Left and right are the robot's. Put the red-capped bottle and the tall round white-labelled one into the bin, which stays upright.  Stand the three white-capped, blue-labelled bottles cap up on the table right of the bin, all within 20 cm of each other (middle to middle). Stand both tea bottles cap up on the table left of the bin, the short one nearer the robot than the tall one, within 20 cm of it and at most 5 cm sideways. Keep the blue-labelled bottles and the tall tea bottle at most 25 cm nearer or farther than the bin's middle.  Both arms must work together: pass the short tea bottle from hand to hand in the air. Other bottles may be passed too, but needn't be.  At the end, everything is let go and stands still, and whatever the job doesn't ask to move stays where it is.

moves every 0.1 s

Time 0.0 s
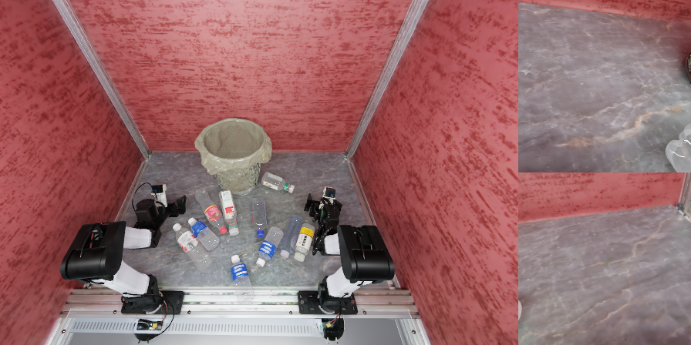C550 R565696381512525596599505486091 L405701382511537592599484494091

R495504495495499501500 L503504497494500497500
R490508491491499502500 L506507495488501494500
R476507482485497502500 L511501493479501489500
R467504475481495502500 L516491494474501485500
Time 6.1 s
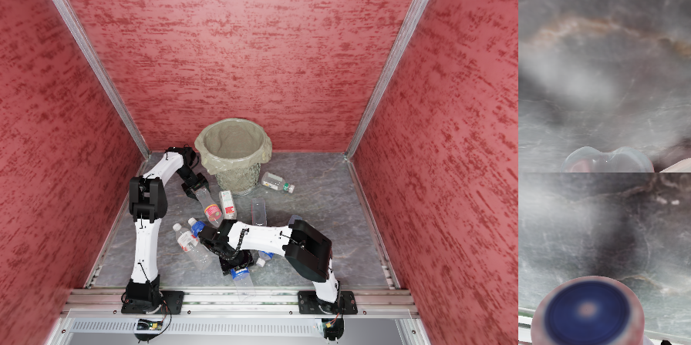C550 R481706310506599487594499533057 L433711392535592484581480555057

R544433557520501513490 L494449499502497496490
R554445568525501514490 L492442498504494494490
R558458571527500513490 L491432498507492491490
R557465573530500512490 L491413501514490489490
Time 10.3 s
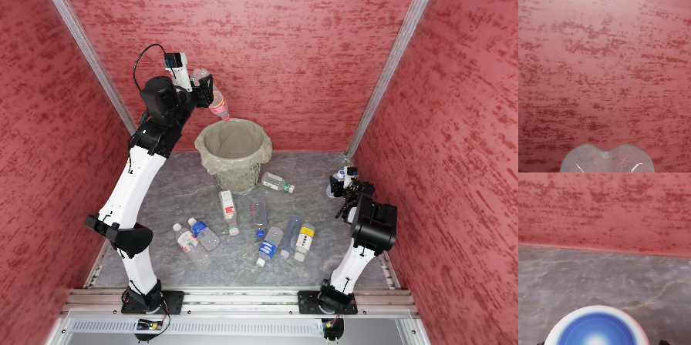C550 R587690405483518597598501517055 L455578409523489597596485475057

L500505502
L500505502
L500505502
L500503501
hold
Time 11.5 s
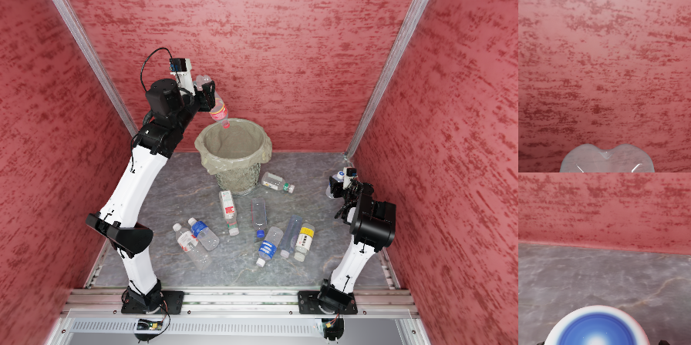C550 R587693406483517597599500517055 L455586412523497597596487477057

R500508501 L520583537480499510490
R499508500 L522592540479500511490
R499507500 L522593538479500511490
R499508499498500501533 L520588533481501510490
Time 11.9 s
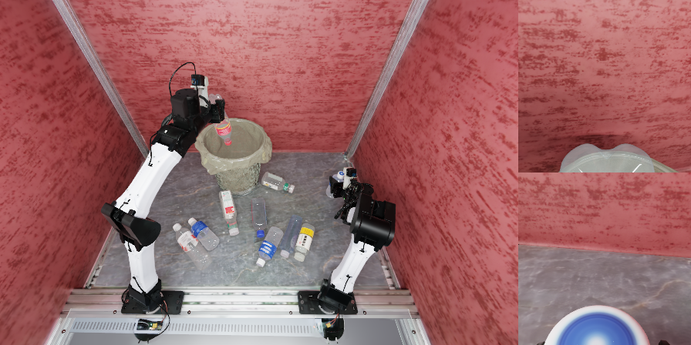C550 R588693406483516597599500517061 L460608422522518596597491480057

R499508499498500501533 L519584530483501509490
R499507499498500501521 L518583528483501509490
R499504499 L518583528484501509490
R499500489 L518586526484501509490
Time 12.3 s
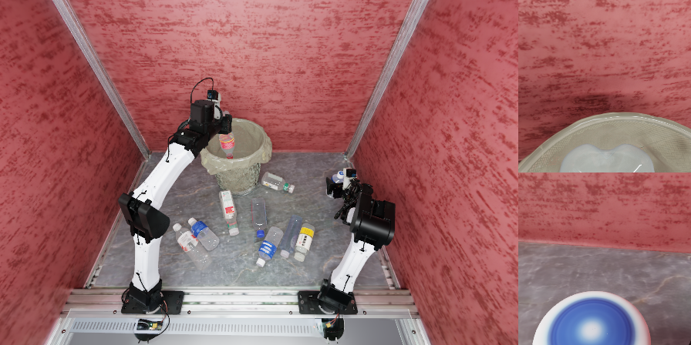C550 R588694406484517597599501517087 L463631430520535592598495481057

R500498480500499500500 L517582523485502508490
R501495461 L514571519487502507490
R502485448501497500500 L512563515489502506490
R501469442503497498500 L510548511492502505490
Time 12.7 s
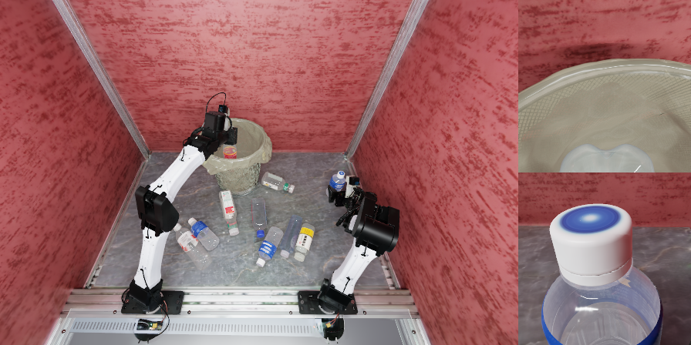C550 R590696395485521597599505515087 L466652435517548586598498481057

R495463442504497497500 L509536508494501504490
R489469454503496497500 L507523506496501503490
R487480465501496498500 L507516505497501502490
R490494480499496500500 L506513503498501502490
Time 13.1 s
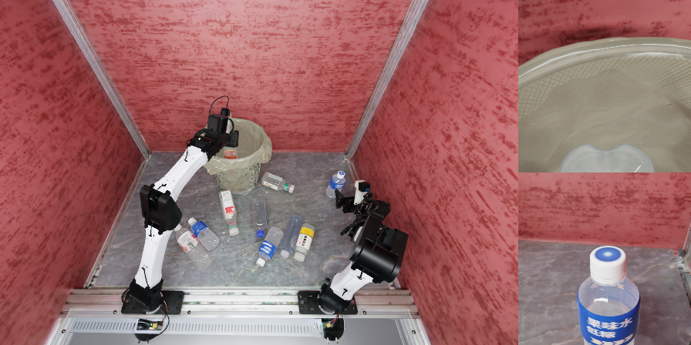C550 R590684382485515598599500515087 L466656436517551585598499481057

R491504487497497501500 L506513503
R493507491497497501500 L505514503498501502490
R494506492497498501500 L505514503498501502490
R494504493 L504513502498501502521
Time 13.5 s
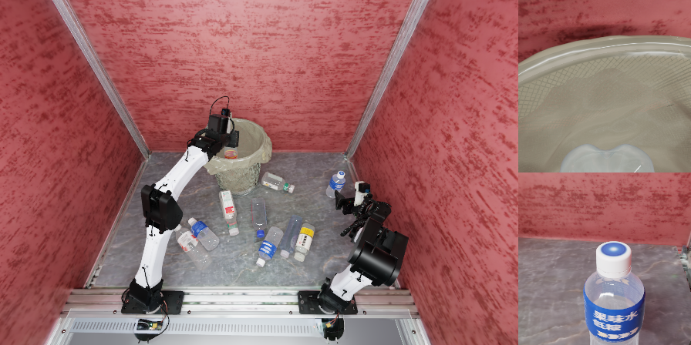C550 R589685381484516597599501516087 L467658437517552584598499481060

R495503493 L503509501499501502521
R496501494 L501503500500501501514
R498500496 L501500500
R498500498 L501491499502501499500
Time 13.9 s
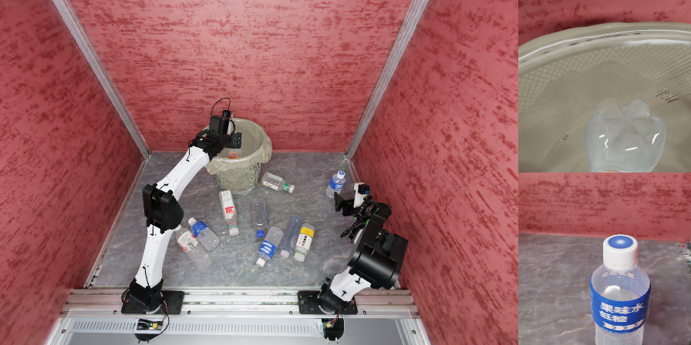C550 R588685380483517597599502517087 L467660437516552584598500481077

L500482498504500498500
L499472497506500497500
L498462495508500496500
L497447493511500494500
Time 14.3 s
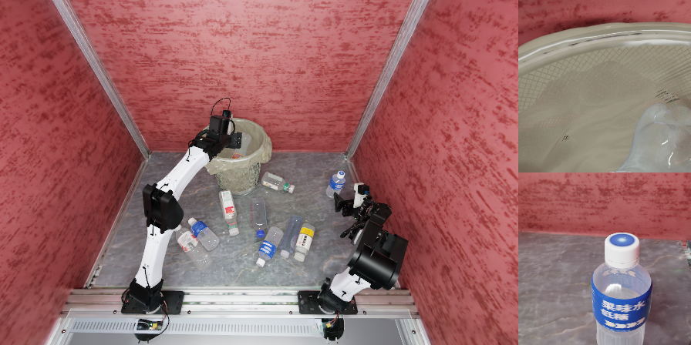C550 R588685379483518597598502517087 L467659437516552584598500480077

L496431490515500492500
L490426475509500490500
L484429462503501487500
L468451438487499484500
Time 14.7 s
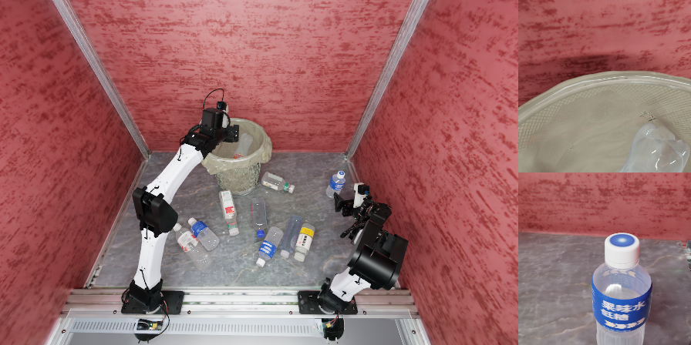C550 R588685379483518597598502517087 L465643431520546587598495480077

L456477420473498482500
L445502413463494481482
L442518412458491480482
L446535413455488482490
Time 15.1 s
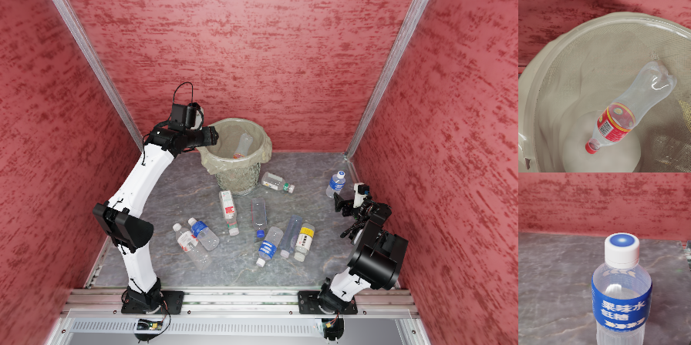C550 R588685379483518597598502517087 L448639408525564573596473491059

L451546413453486483500
L455554415452483486500
L457556417452481488500
L459558419453480491500
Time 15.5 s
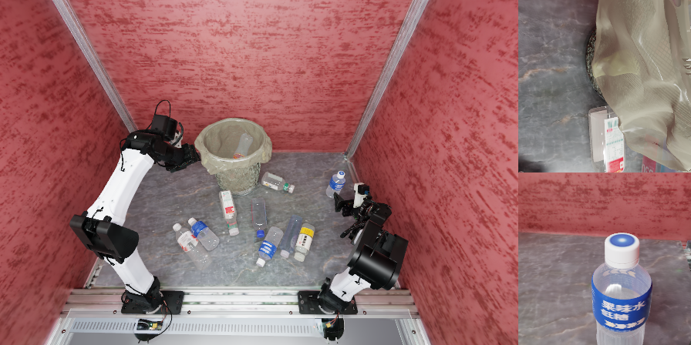C550 R588685379483518597598502517087 L433654387524587544590463523059

L460559420453479494500
L461560421453479497500
L462559422454479500500
L466555427457481501500
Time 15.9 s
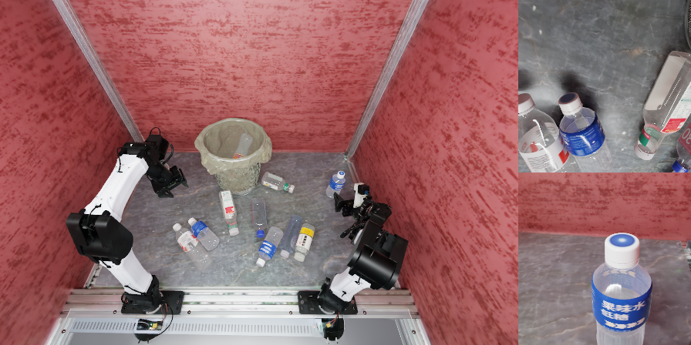C550 R588685379483518597598502517087 L420674368521597508581478554059

L470549432460483502500
L479536445468487502500
L486528455473490501500
L493517466480494501500
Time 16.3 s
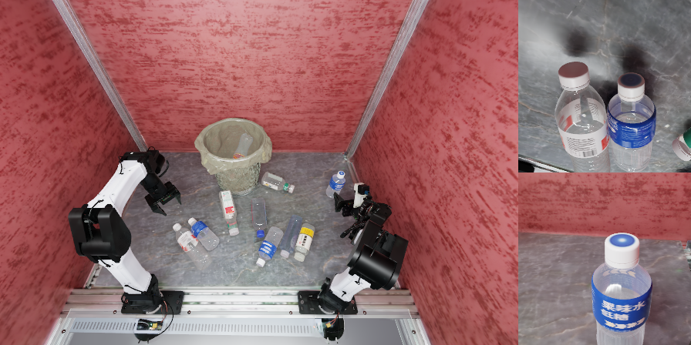C550 R588685379483518597598502517087 L414685357521597487575493566059

L496509472484496501500
L498504475487496501500
L498503475488497501500
L498503476488497501500
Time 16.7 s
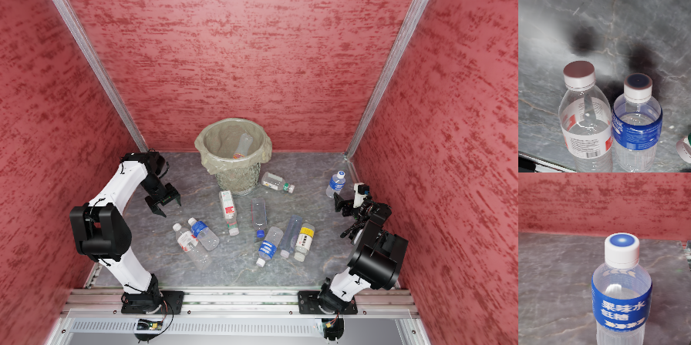C550 R588685379483518597598502517087 L414686356521597485574494567059

L498503476488497500500
L498502478489497500500
L499501483492498500500
L500500489495499500500
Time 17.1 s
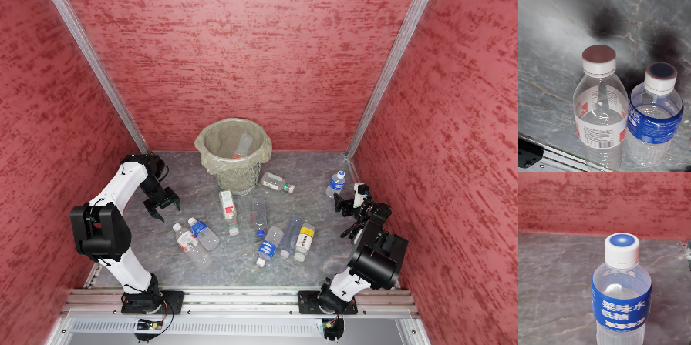C550 R588685379483518597598502517087 L413687352521595478573500569059

L500499494
L500499498
hold
hold
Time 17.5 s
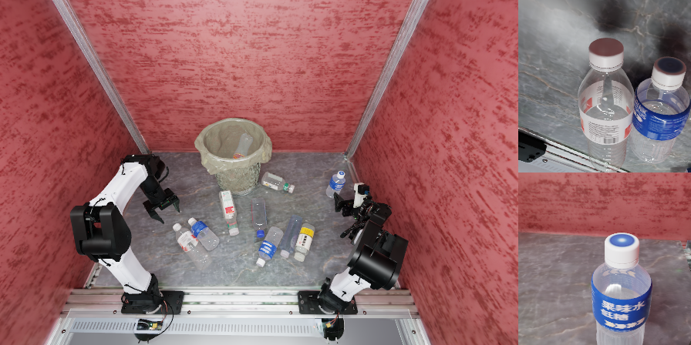C550 R588685379483518597599502517087 L413687350521595476572501569059

hold
hold
R491506495496498493470 L498512506
R481511490492496487470 L496524511503500500500
R460516479486489473484 L494547515504499500500
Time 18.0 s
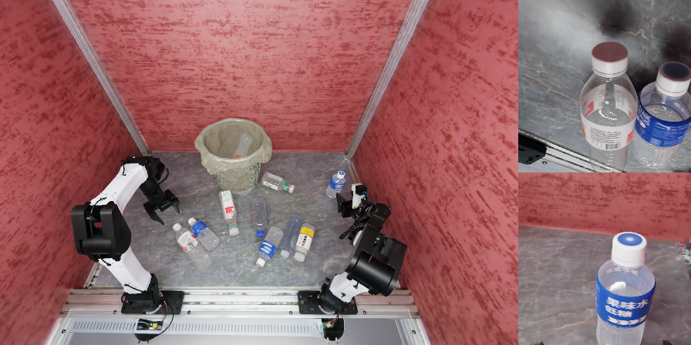C550 R585684377483520596598493519058 L413690350521594475572502570059

R442521472480483463500 L493563519505499500500
R430529460473476454500 L496568517505500500500
R428540450467472448500 L500565515506501500500
R431547441463467445500 L503549512507501500500
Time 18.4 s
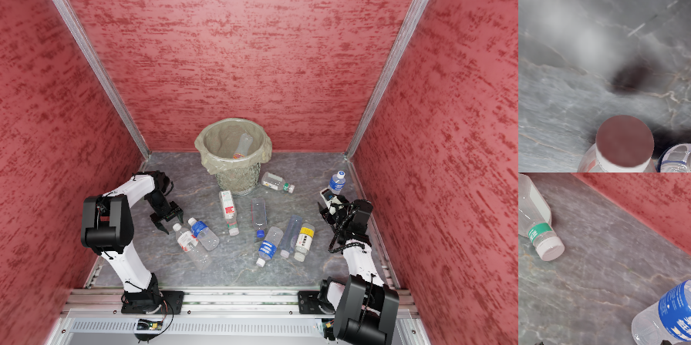C550 R561684367474542587576454545058 L412710349522593472571505571059

R436543437461463443500 L504536510506501500500
R443532436464458443500 L503520512506501500500
R448526434466455443500 L502511512505501500500
R453521434469453446500 L502506510504501500500
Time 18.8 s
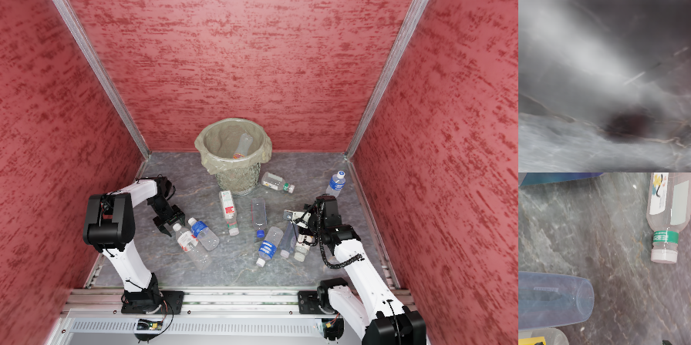C550 R536688351471576559513442581058 L411716350522594475571503571059

R454517435471451448500 L502504507503501500500
R456513437473450450500 L502504505
R456509438475448452500 L503503504
R458507443479451457500 L502503503501501500460
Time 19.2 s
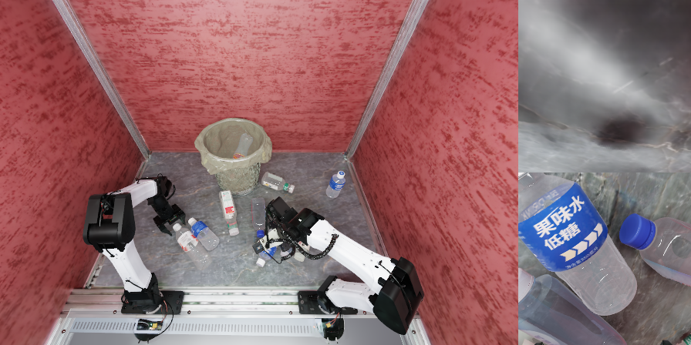C550 R513691333485595528442469576058 L412717351522595477571501571049

R460505449482455462500 L502503502500501500460
R472504461487467471500 L502502501500501500478
R482503472490476478500 L501501501500500500488
R500502483493487484500 L501501501500500500488
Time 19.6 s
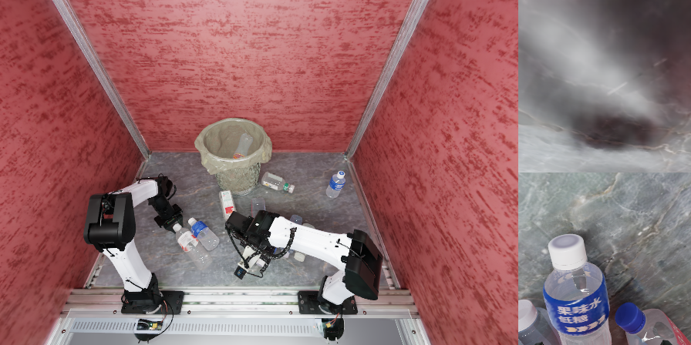C550 R497692322498599517414490551058 L412717351522595476571501570030

R510501490495493487500 L500501501500500500488
R514501493496497489500 L500492499
R513500493496498490500 L500483498499500500490
R511500493496498491500 L500470498
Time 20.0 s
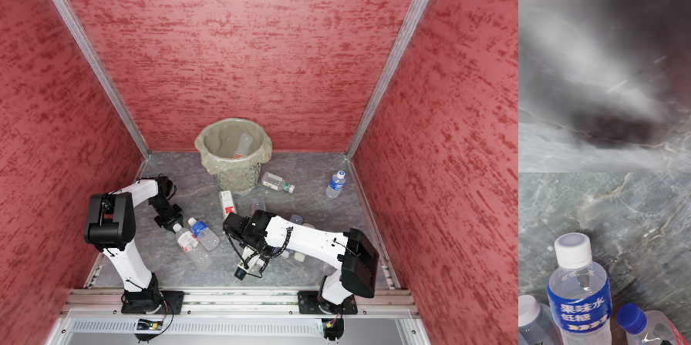C550 R497692322501599516413493549058 L412716351522595476571502570030

R510501493496498492500 L500459498
R510502493496498493500 L504445501505497498490
R510502494497499494500 L508434502510495496490
R507500496498499496500 L516419515524490492490
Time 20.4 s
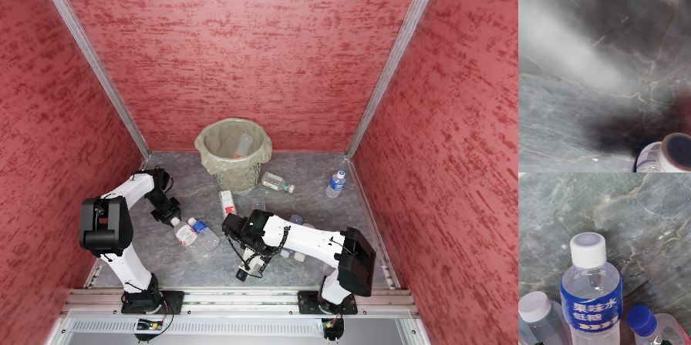C550 R499692320507599514412499548058 L413704354523596483570496572030

R504500498 L523410528535487488490
L529397539549485484490
L533387550560485481490
L535377549566486479490
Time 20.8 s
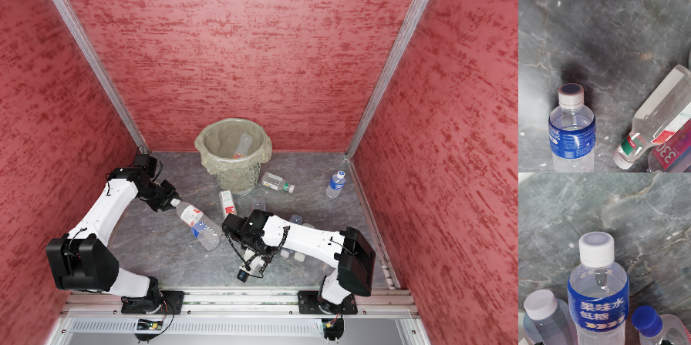C550 R500692320508599513412501547058 L420675363532590531558456569030

L535373545568488478490
L533369537568489477490
L530363532571490477490
L526358524573489477490
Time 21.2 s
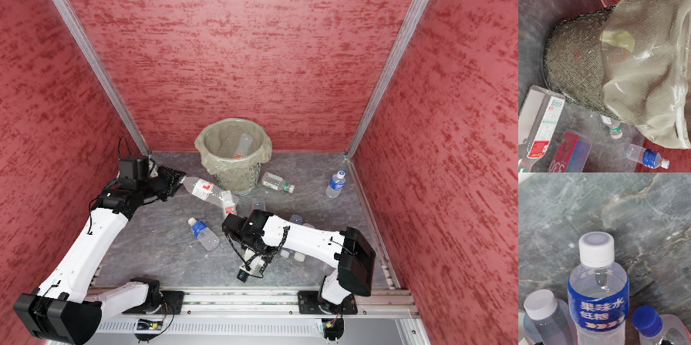C550 R500692320508599513412501547058 L432647371539551576543416534030

L521351516575488476490
L515353508574488477490
L509355501574487478490
L506365496574484487490
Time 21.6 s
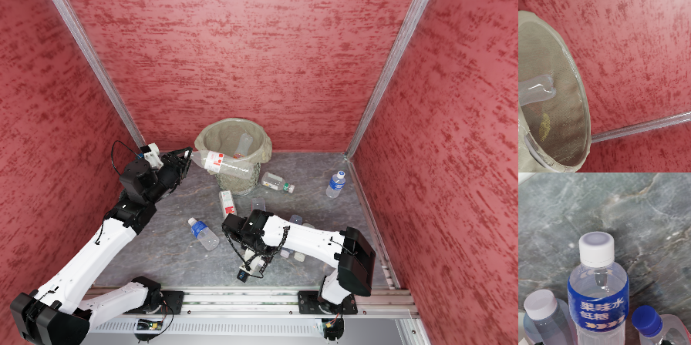C550 R500692320508599513412501547058 L443621377539499592531406486030

L506375494575480496490
L508397498571474513490
L508414500567468525490
L502426498558466529490
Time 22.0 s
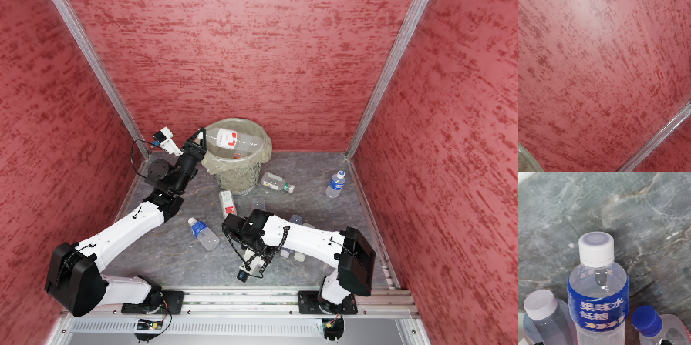C550 R500692320508599513412501547058 L454610388531463587553431452030

L494429490551467528490
L490440488538475522490
L493458493524482518490
L493467492516489510490
